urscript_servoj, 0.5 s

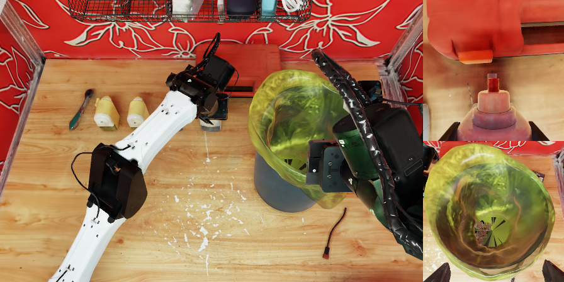R joints 37 71 100 -83 24 25, 244 -212 370, 69 0 -73, 3 -100 3, 81. L joints -34 152 144 -58 -11 -27, 519 4 64, 44 -6 -89, -6 -100 4, 54. Camera 12 -24 838, 46 3 -89, 2 -100 -2
servoj([0.6409, 1.2413, 1.7513, -1.4473, 0.4229, 0.4403]) # right
rq_move(31) # right
servoj([-0.5897, 2.6448, 2.5061, -1.0082, -0.1937, -0.4755]) # left
rq_move(105) # left

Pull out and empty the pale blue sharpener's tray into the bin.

servoj([0.6348, 1.2559, 1.7678, -1.4537, 0.4135, 0.4406]) # right
rq_move(30) # right
servoj([-0.5872, 2.6508, 2.5055, -1.0222, -0.2119, -0.4729]) # left
rq_move(218) # left
